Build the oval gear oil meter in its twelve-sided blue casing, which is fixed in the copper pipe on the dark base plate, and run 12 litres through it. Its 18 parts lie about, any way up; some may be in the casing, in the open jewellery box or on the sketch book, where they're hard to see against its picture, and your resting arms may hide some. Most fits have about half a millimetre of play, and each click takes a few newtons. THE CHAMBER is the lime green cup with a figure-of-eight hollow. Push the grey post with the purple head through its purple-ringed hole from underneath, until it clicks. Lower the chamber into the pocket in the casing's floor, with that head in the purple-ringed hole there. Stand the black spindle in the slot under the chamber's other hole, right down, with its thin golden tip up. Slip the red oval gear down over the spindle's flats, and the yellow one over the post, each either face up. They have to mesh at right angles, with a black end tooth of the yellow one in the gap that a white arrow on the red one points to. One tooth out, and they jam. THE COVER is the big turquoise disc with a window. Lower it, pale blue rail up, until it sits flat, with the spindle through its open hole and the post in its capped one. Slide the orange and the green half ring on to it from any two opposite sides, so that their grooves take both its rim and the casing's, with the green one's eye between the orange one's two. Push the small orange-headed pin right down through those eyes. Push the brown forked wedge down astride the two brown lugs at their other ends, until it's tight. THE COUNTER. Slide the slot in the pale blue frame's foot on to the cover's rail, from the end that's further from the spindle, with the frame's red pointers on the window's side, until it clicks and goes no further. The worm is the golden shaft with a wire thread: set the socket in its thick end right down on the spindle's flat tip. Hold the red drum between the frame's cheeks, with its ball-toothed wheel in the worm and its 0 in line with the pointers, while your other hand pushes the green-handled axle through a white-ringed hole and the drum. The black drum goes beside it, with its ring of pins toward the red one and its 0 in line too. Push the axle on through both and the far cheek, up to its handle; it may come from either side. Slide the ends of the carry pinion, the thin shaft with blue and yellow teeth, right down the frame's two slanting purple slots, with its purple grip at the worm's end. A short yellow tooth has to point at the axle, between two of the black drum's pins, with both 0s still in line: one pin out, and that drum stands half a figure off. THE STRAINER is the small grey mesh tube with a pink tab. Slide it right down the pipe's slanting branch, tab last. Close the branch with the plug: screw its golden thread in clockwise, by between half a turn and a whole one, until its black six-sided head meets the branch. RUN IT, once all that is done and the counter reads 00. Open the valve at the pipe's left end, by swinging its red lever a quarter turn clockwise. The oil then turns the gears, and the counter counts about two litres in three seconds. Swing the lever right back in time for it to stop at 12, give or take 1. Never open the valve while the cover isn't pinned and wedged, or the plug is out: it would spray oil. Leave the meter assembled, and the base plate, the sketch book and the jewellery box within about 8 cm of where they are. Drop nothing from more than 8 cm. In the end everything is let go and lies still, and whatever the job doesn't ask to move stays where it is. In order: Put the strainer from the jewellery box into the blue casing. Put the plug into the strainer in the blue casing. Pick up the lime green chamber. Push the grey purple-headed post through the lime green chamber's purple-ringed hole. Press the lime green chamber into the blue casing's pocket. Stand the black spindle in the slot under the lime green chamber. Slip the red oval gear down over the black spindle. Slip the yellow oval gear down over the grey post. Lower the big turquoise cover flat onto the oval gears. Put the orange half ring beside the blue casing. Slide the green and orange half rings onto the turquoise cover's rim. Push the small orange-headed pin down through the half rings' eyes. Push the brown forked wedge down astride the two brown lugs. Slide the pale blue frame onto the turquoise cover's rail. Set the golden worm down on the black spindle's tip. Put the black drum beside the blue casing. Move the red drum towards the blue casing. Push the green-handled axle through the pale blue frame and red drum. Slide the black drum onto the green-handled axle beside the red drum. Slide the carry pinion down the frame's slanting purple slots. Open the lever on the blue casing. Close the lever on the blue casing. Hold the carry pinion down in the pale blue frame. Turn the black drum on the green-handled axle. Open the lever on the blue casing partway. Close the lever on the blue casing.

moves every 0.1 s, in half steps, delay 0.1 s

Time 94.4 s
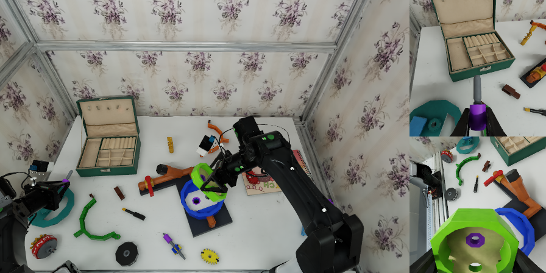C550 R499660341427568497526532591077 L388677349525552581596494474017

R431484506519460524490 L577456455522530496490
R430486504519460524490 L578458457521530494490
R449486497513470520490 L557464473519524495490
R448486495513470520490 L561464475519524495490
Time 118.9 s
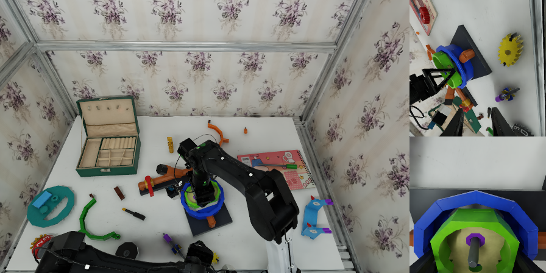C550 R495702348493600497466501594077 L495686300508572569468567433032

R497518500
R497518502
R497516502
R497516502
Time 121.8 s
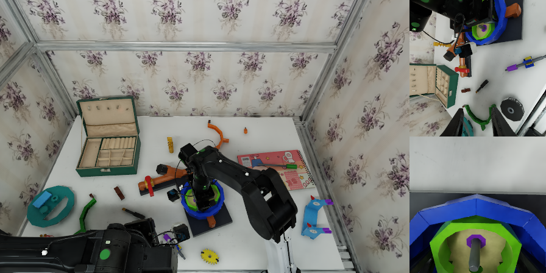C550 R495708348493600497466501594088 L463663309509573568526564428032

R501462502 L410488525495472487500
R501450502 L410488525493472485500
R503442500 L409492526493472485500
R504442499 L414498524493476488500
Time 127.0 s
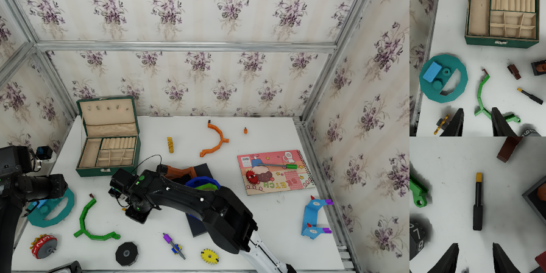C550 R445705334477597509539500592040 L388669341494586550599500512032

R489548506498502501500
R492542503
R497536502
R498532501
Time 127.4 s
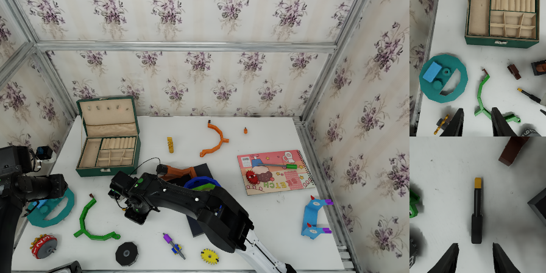C550 R443710335476597510540500592040 L388669341494586550599500512032

R501532502
R503534500
R504534499
R504534499
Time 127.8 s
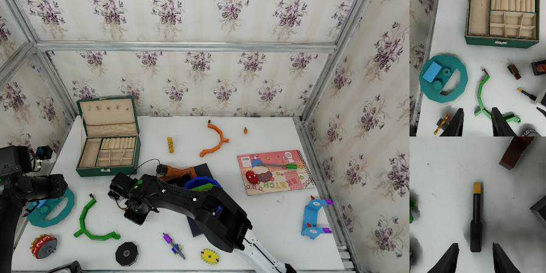C550 R442712336475596511540500592040 L388669341494586550599500512032

R506530498
R508524497
R509520498
R510518497
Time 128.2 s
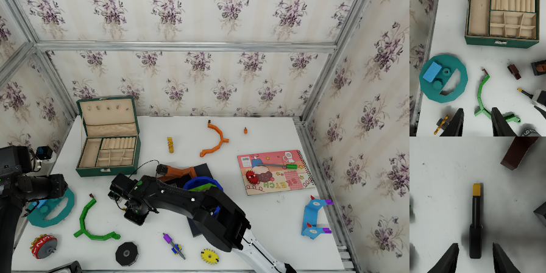C550 R441714336475596511540500592040 L388669341494586550599500512032

R509518495
R509518495
R508514497
R504508499
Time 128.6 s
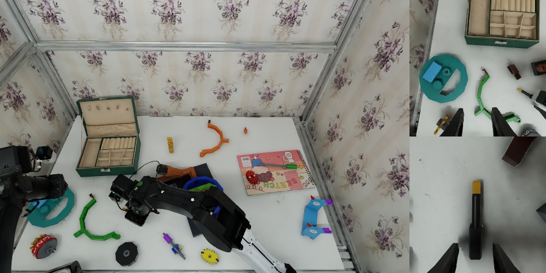C550 R442715336476597510540500592040 L388669341494586550599500512032

R503506500
hold
hold
hold
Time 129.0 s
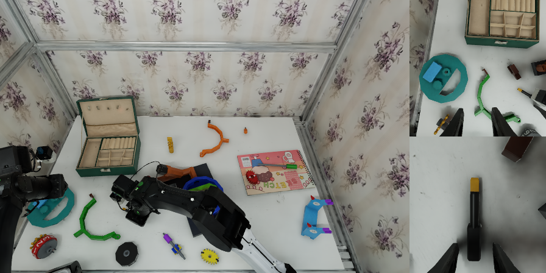C550 R442716336476597510540501592040 L388669341494586550599500512032

hold
R500500497500500500474
R500500497500500500474
R499500498500500500486
hold
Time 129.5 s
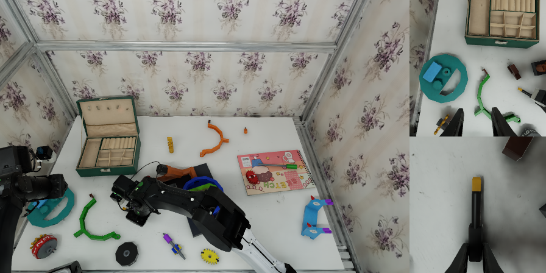C550 R442716336477597510540501591016 L388669341494586550599500512032

hold
hold
R499498498500500500484
R499498498500500500484
R499498498500500500485
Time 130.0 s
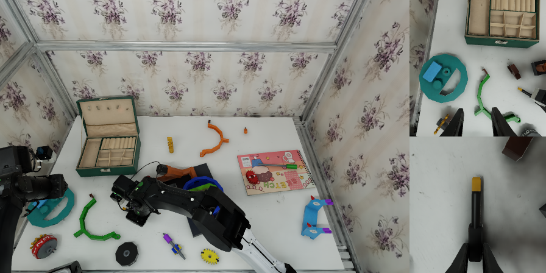C550 R442716336476597510541501591015 L388669341494586550599500512032

R500498500500500500485
R500498500500500500485
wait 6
R500484500
R500468500
R500454500
R498444501
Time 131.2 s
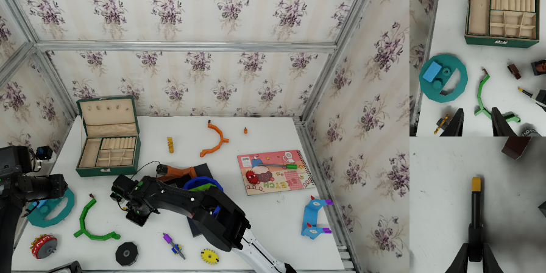C550 R443715336477597509541501591015 L388669341494586550599500512032

R506430501503500508490
R512414499507500515490
R518394496510498523490
R516370500515498532490
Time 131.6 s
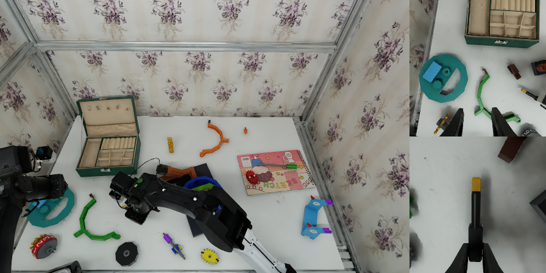C550 R444710335477597509541501591015 L388669341494586550599500512032

R503378508515498532490
R500384510516496533490 L512496499502506499500
R502392509516494533490 L522492496502512496500
R508396504515494532490 L529488492505516493500
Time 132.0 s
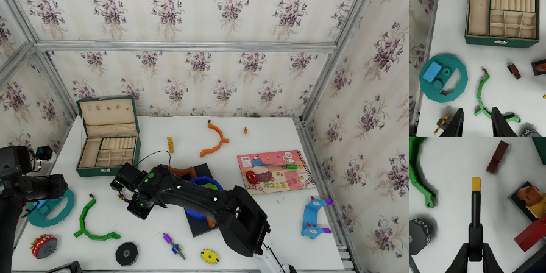C550 R446695336466593515541500591015 L388669341494586550599500512032

R506382508517492538490 L547478489507524489500
R501370512521488542490 L559468487510530487500
R500376510521488540490 L564464485512532486500
R500372513523484543490 L578446482515538483509
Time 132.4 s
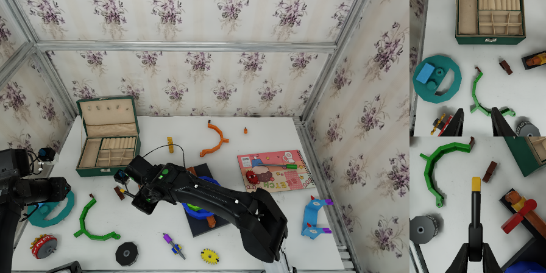C550 R449682336454587519540501592015 L393667339502585552600496503032

R500370516524480547490 L588430479516544482509
R502374519525472549490 L598414476520548480505
R500374523527468550490 L602412471518550478500
R495394517526462546490 L599418468516548478500
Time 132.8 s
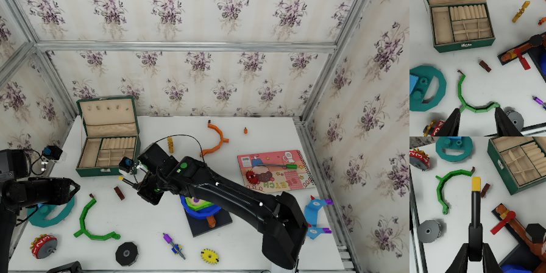C550 R451669340439576522534500594015 L404658336518580557598490484041

R493414508522458541490 L594424467514546479500
R493432501519460534490 L577440472511538481500
R499442493512458529490 L575442472512538480500
R505448486511454527490 L577440472512538480500
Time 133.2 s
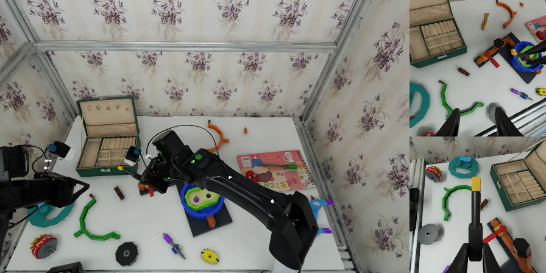C550 R452662344426566516521499598015 L416648332536574557592484464041

R503454485509458524490 L570444476512534483500
R511464476504454518490 L574440475515538480500
R517472466498450514490 L577442475516540478500
R512476470497458512490 L562452479514532482500
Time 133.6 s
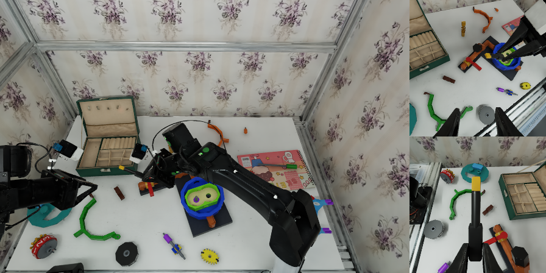C550 R454659343420560503504500600015 L425642328550569553583480448041

R522484460492458509490 L564454481515534480500
R530488448487454505490 L570454483518538481500
R542484437480450503490 L580462485523544477500
R551482432476450501490 L581472490521546476500
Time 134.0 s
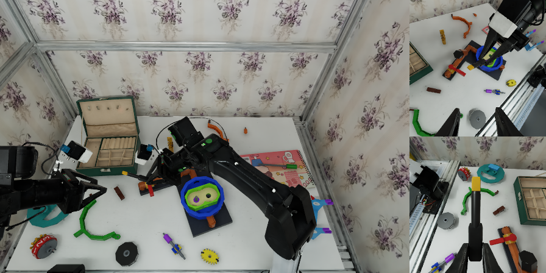C550 R458658340421559486486506599015 L435638325563562546571477433041

R542486439480462500490 L558480496517532479500
R537486438480468500490 L551490501515530480500
R534484443481472502490 L548496503518530481500
R532480450482476504490 L548506503516530482500
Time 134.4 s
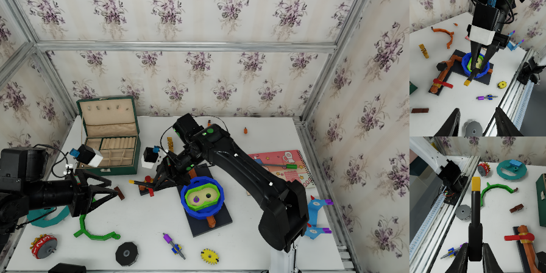C550 R464658334426560468471515595015 L443638323574554539558478422041

R526480462487480505490 L540498502516526485500
R517484469489486506490 L532492505516522485500
R508482478492490506490 L528492506513520487500
R505482483493494508490 L525496503511518489500
